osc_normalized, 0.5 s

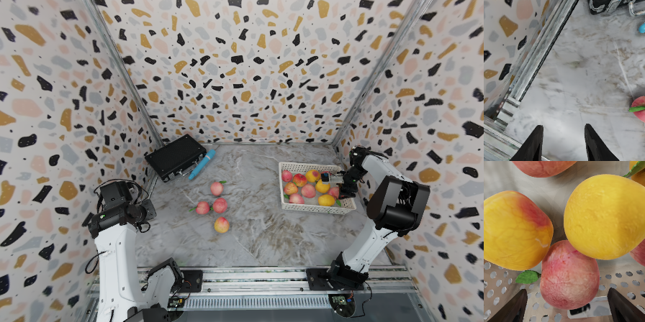R 351 -432 80, -1 -1 -100, 96 -27 0, 80. L 199 421 175, 42 24 -87, 51 -86 1, 40. Camera -57 65 790, 64 -2 -77, -1 -100 2

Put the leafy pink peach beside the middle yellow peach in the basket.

[-0.044, 0.371, 0.222, 0.023, -0.003, -0.052, -0.71, 0.000, 0.000, 0.000, 0.000, 0.000, 0.000, 0.15]
